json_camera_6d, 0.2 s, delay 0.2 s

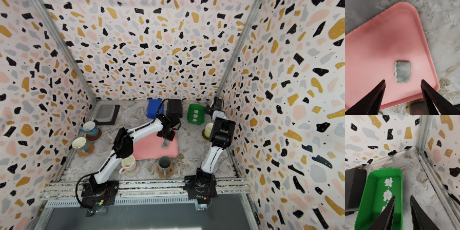R 305 -42 1064, 2 -15 99, 94 34 4, 31. L -44 165 925, 0 52 85, 94 30 -19, 68. Camera 891, 5 -64 -76
{"right": {"position": [0.305, -0.042, 1.064], "rotation": [0.344, -0.928, -0.145, 0.939, 0.342, 0.037], "gripper": 0.031}, "left": {"position": [-0.044, 0.165, 0.925], "rotation": [0.352, -0.797, 0.491, 0.936, 0.299, -0.185], "gripper": 0.068}}

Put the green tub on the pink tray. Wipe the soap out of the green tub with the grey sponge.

{"right": {"position": [0.291, -0.024, 1.079], "rotation": [0.381, -0.923, -0.056, 0.923, 0.376, 0.089], "gripper": 0.032}, "left": {"position": [-0.044, 0.165, 0.925], "rotation": [0.350, -0.797, 0.492, 0.937, 0.298, -0.184], "gripper": 0.068}}
